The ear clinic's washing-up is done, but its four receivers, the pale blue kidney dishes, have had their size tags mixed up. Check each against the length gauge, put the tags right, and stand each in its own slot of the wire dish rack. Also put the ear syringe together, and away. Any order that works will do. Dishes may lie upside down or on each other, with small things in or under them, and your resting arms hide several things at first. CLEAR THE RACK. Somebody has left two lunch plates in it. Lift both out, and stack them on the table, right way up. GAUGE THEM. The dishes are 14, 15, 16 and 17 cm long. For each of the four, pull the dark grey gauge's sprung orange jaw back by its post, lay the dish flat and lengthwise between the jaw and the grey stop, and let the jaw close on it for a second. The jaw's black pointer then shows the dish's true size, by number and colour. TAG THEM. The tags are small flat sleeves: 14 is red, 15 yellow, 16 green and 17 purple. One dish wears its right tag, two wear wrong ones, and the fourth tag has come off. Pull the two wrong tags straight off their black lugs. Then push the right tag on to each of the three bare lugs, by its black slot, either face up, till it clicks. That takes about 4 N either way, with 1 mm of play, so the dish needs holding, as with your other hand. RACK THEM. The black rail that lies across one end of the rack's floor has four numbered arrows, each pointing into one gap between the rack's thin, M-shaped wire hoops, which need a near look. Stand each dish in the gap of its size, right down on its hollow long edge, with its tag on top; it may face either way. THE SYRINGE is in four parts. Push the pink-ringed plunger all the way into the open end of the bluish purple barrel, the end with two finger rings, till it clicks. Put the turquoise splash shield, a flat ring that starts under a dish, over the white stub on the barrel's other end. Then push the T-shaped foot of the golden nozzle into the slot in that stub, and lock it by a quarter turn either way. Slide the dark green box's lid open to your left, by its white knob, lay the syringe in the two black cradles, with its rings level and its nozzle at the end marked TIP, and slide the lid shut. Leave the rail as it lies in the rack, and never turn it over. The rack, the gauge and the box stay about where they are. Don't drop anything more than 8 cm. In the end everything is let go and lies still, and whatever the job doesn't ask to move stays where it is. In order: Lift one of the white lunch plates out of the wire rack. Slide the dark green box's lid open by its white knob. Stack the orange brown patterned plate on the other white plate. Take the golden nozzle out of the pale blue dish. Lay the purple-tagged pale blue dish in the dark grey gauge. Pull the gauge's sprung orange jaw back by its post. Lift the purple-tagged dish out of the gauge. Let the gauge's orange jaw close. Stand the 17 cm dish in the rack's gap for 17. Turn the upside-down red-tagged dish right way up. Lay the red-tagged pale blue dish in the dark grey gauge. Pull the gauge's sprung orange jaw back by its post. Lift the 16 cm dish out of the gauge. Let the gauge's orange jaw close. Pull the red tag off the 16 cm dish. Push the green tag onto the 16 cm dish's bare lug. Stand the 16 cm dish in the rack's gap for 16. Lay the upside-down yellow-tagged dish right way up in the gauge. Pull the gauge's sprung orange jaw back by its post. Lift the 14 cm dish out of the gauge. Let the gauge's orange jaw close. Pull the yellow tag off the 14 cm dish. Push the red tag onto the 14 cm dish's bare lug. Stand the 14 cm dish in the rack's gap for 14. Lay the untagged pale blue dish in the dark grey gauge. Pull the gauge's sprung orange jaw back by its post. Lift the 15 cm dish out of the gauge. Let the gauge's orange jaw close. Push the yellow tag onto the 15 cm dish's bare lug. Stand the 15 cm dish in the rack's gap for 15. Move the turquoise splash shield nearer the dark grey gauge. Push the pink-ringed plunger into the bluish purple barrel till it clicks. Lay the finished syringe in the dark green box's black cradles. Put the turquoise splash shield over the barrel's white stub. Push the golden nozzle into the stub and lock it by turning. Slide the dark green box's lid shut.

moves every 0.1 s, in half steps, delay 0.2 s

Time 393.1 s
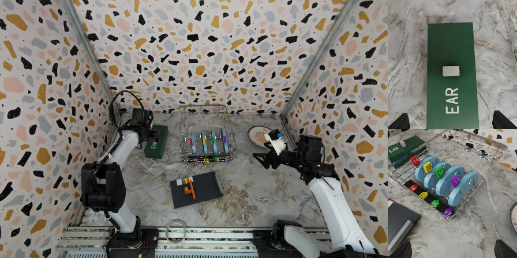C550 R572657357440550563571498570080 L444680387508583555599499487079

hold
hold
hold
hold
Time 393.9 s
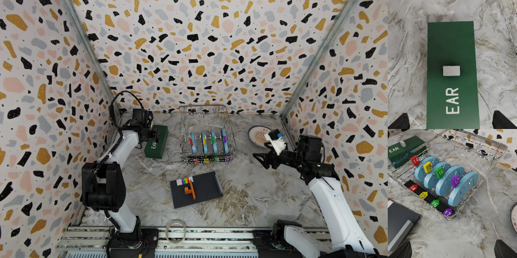C550 R572657357440550563571498570080 L444680387508583555599499487079

hold
hold
hold
hold
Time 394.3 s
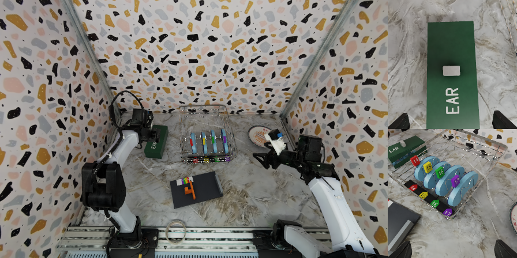C550 R572657357440550563571498570080 L444680387508583555599499487079

done
